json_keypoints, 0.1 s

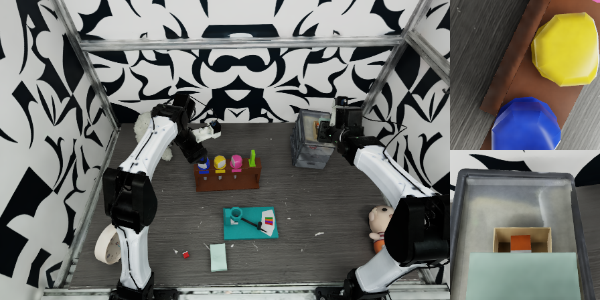R 492 -300 242, 82 -11 -56, -14 -99 -1, 50. L 423 150 186, 16 -31 -94, -89 -47 0, 59. Camera -124 68 889, 63 -1 -78, -1 -100 0
{"right": {"points": [393.5, -286.9, 309.2, 496.7, -265.5, 241.9, 486.9, -335.1, 241.5]}, "left": {"points": [403.2, 187.8, 298.7, 387.5, 131.8, 186.6, 457.5, 168.6, 186.3]}}

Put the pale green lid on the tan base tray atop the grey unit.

{"right": {"points": [399.7, -287.3, 306.8, 501.1, -267.0, 237.0, 491.8, -334.6, 237.2]}, "left": {"points": [403.2, 187.8, 298.8, 386.9, 131.6, 186.6, 457.7, 168.8, 186.2]}}
